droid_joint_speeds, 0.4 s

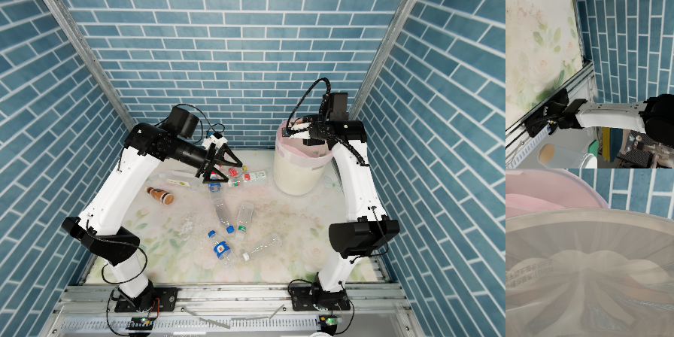R joints 2 105 127 -57 -6 -93, 494 -264 366, 79 15 -59, 59 7 81, 54. L joints -29 108 132 -81 53 -37, 283 -2 373, -9 -86 -50, -10 -49 87, 94. Camera -55 -60 797, 64 -1 -77, -1 -100 1

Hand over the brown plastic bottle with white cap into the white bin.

[0.00, 0.13, 0.16, -0.11, 0.13, 0.03, 0.62, 0.00, 0.00, 0.00, -0.01, 0.00, 0.00, 0.00]
